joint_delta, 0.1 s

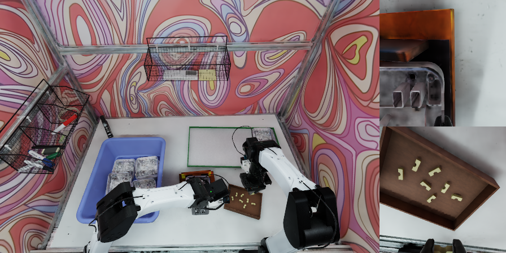R joints 7 89 66 -77 0 -3, 223 -279 107, -16 -3 -99, 16 -99 0, 16. L joints -67 119 89 -51 -17 24, 210 -67 48, 32 -1 -95, -95 -2 -32, 2. Camera -100 -44 873, 66 1 -75, -1 -100 -3

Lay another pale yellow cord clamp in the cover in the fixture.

R500500500500500500496 L545416524427611475498
